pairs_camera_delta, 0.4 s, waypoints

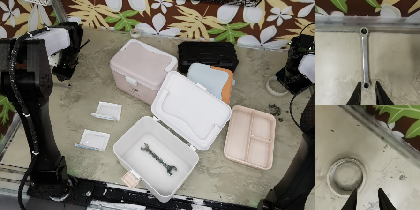R 502 -67 852, 43 27 86, 49 73 -47, 37. L -374 -111 893, -48 42 77, 12 -84 52, 24. Camera 755, 0 -53 -85

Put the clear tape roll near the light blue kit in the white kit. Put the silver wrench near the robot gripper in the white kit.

R: position x=+0 y=+0 z=+0 grip=+1 | L: position x=-6 y=+0 z=-3 rotation rx=-0.3 ry=-1.6 rz=-0.2 grip=-1
